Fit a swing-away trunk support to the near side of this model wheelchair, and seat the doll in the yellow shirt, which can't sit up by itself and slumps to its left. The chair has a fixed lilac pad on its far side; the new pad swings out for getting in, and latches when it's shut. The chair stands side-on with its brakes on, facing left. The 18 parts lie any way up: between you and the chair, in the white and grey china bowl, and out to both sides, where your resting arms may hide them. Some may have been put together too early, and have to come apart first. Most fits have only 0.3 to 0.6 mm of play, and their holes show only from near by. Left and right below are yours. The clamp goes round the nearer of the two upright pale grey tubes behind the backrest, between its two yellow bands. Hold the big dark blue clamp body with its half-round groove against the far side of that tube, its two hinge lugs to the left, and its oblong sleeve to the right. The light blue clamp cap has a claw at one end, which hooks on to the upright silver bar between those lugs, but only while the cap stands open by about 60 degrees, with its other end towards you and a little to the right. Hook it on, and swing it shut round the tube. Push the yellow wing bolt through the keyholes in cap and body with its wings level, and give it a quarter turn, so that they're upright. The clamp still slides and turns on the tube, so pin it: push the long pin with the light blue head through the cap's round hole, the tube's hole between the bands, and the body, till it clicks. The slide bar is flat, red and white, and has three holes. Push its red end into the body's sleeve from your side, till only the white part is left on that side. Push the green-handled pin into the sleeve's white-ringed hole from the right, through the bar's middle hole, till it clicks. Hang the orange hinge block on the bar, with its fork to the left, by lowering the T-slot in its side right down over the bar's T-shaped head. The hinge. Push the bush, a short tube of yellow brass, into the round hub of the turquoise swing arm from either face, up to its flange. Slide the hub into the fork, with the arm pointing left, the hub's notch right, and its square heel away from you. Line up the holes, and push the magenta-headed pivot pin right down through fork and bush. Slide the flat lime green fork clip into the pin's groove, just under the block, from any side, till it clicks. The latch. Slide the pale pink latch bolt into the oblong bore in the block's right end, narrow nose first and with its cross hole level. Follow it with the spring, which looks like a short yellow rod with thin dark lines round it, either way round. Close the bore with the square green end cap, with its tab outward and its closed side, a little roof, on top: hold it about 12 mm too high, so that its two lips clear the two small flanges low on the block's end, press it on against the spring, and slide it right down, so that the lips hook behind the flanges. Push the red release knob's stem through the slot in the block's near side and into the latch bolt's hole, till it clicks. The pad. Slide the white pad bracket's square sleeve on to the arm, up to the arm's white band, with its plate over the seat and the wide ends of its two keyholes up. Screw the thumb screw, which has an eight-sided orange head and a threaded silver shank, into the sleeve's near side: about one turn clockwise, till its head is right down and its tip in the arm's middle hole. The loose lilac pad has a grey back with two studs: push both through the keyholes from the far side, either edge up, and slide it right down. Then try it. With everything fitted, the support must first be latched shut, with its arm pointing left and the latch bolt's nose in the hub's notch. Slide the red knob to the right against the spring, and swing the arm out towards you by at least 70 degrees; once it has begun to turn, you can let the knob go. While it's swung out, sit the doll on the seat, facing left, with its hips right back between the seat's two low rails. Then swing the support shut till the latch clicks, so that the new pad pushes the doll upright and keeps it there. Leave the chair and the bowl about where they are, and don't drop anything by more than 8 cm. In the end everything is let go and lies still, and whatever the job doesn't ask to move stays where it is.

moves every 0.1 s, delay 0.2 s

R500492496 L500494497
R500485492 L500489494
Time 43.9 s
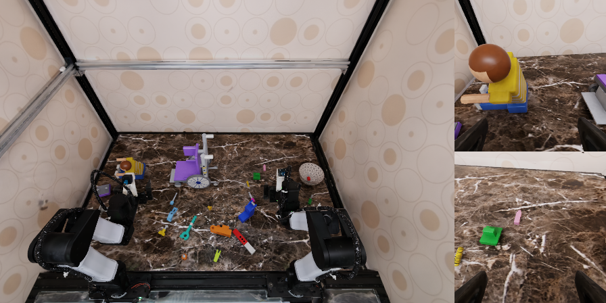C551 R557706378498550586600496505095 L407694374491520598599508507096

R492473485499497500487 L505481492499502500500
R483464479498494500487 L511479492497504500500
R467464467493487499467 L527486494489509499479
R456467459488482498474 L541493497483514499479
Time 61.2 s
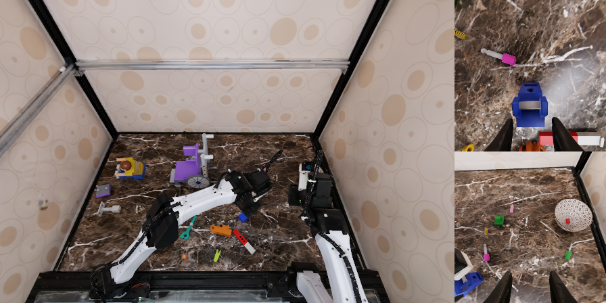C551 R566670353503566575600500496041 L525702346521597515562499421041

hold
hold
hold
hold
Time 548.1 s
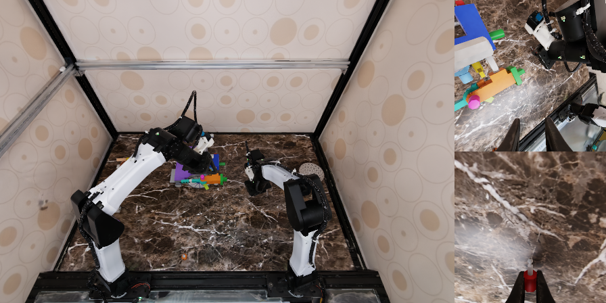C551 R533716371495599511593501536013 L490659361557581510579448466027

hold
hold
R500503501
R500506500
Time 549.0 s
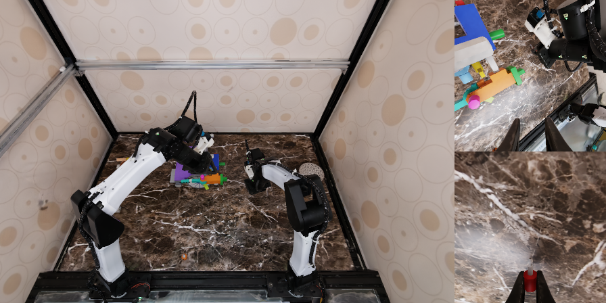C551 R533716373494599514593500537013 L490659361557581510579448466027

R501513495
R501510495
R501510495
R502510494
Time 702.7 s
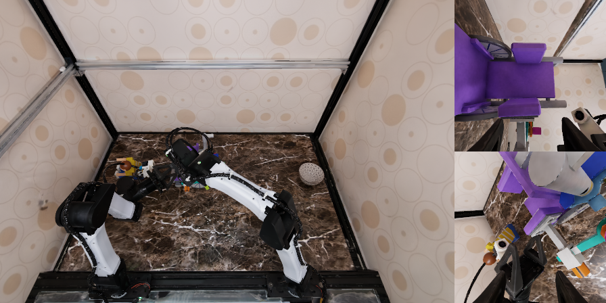C551 R462663367462574555559566453051 L446678379577495564500400492058

R518498501514491513490 L494522500502490541490
R516503500516489513490 L497523503501493546490
R516500499519489515490 L497523504502495550490
R518496497522488516491 L498522506501499555490
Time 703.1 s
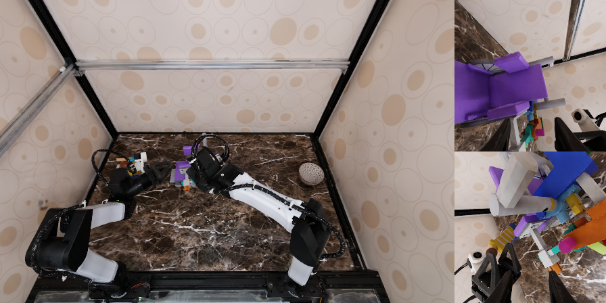C551 R473669365454567558556572460036 L446672379570511571534408481043

R520493496524488516495 L498522506500502559490
R521492492526489515500 L501520509498507562490
R522491489526489515500 L502519509497511563490
R520490486526490513500 L502522508495514562490
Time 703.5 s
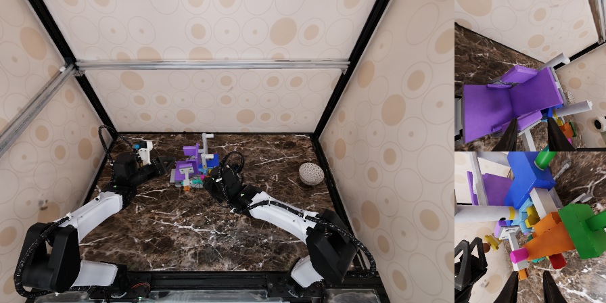C551 R484680361445555562553581475028 L448667384558535573573438471028

R518487487525490513500 L501530504492516561490
R509483492523491511500 L499534498490516556490
R502483498521493510500 L497530494491517551492
R492479505517494509500 L496531494491515543493
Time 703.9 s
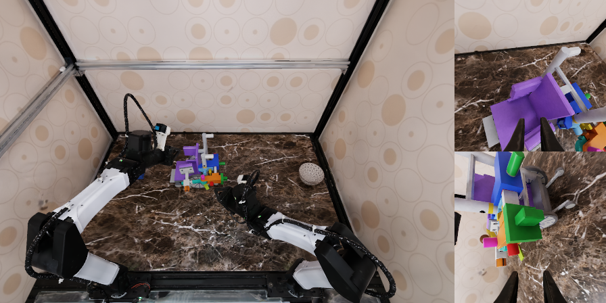C551 R493686356438543566549586489028 L453662390545556569589479459015

R486481510513495507500 L496533496491514538495
R488485509509497505500 L496537500491510527495
R491486506507497504500 L496538502492506518500
R493482504506498504500 L495532499493503511500
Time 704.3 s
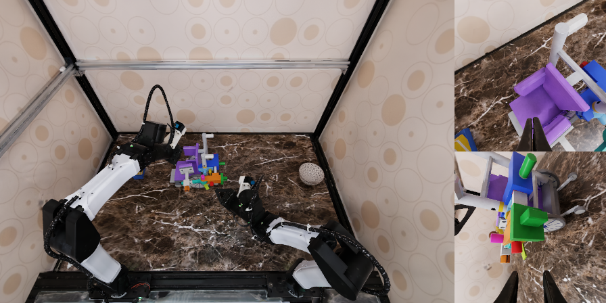C551 R493687356434533568545589501028 L456666392530572562583513445000

R494483503506498503500 L496522498495501508500
R495485503505498503500 L497517496495501506500
R495485503505498503500 L497516496495501505505
R495487503504498502500 L498516496495501504500
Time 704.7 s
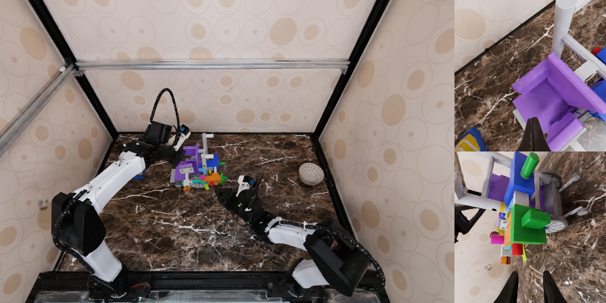C551 R492685357433531568544590503028 L455670393526575561581517444000

R496490502503498502500 L499516496495501504500
R498494501 L499515496495500503500
L499512497496500503500
L499506497
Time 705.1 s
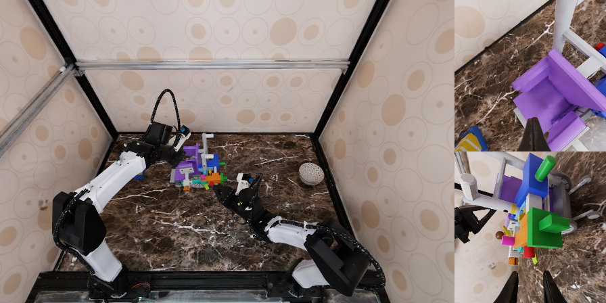C551 R491682357431526568542591507028 L454672393525577559580518443000

L500501499
L500499500
hold
hold
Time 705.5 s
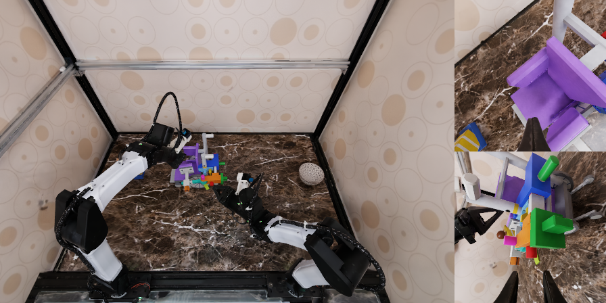C551 R491682358431526568542591507028 L454674392523579557580518442000

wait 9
R495503504 L502505504
R491504508 L504510507
R488505511 L505513509
R490502509 L504510508
R491499507 L504508507
R491498506 L503506507
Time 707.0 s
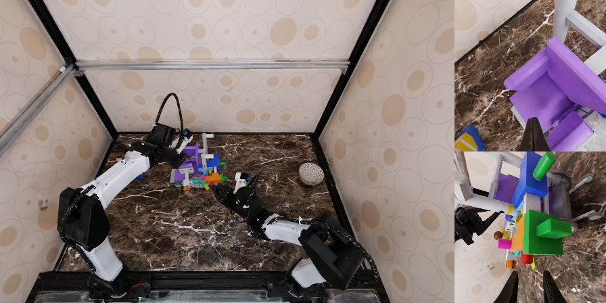C551 R489684359432528567543590506028 L455677393523580556580518442000

R490498507 L504507507
R490499508 L503509507
R490500507502500501500 L504509507
R490500506 L503508506
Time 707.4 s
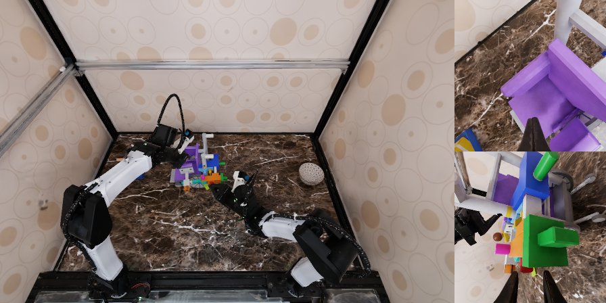C551 R487685362432528567543590506028 L456679395523579556579518442000

R492499504 L502505505
R494498503 L501503503
R495497501 L501502502
R495498501 L501502502
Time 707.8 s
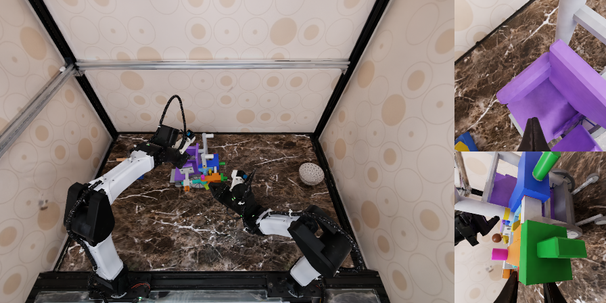C551 R486685363431528567543590506028 L456680396523579556579518442000

R495499501 L501502501
R496499501 L500502501
R497499501 L500503501
R498499500 L500503500
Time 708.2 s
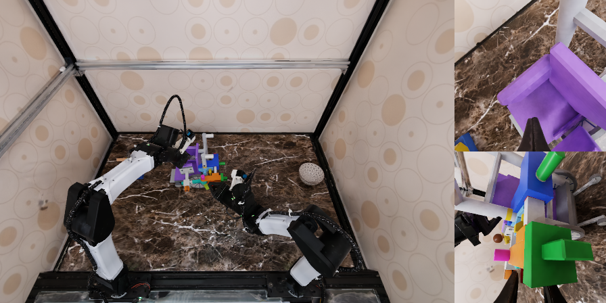C551 R486685363431527567542590507028 L457680397524579557579518442000

L500503499
L499503499
L499503498
L499503498
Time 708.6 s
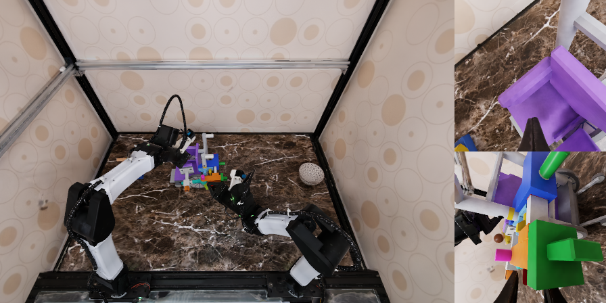C551 R485685363431526568542591508028 L457680397524578558580518442000

L499503498
L500502499
hold
R500500500500499500495
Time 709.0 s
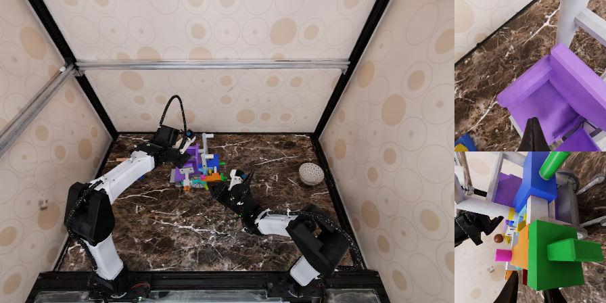C551 R485685363431526568542591508028 L457681397524579557580518442000

R500500500500499500495
R500500500500500500490
R500500500500500500490
R500500500500500500490
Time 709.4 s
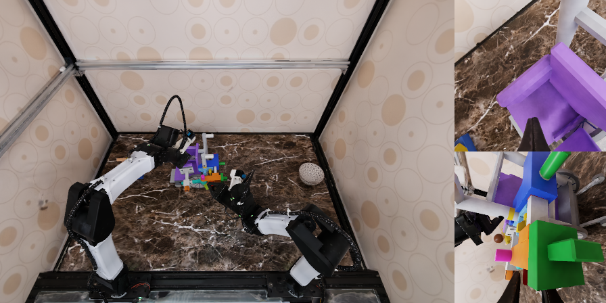C551 R485685363431526568542590508020 L457681397524579557580518442000

R500500500500500500493
R500500500500500500493
R500500500500500500495
R500500500500500500495
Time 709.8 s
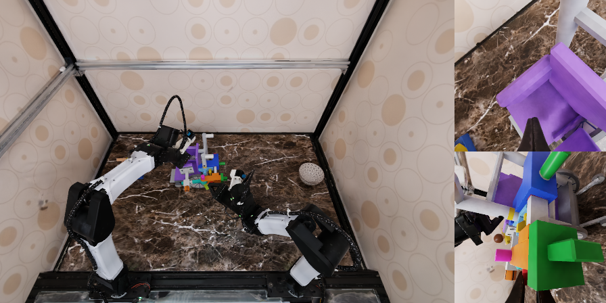C551 R485685363431526568542590508013 L457681397524579557580518442000

R500500500500500500505
hold
hold
hold
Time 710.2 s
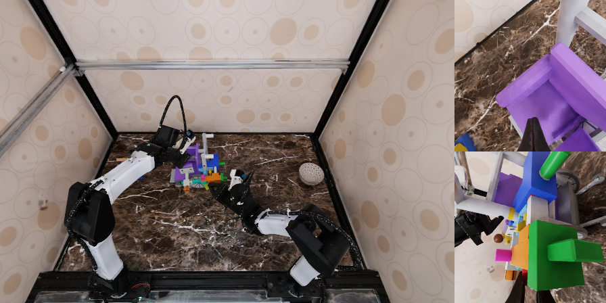C551 R485685363431526568542590508013 L457681397524579557580518442000

R505501503500501500500
R509502505499503499500
R509502504
R511503505499503499500
R513504506499504499500
R515504506499505498500
R517505507499506498500
R520505508499507498500
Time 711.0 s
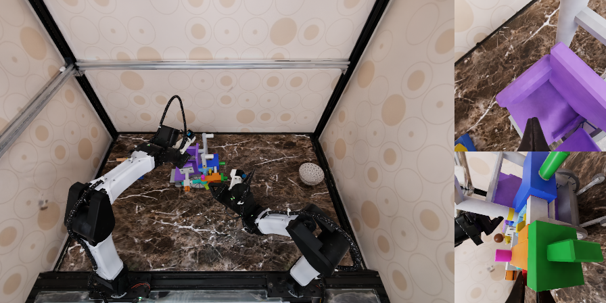C551 R485685363431526567542591508013 L457681397524579557580518442000

R520506509499508497500
R520506508499508497500
R520505508500508497500
R520505508500508497500
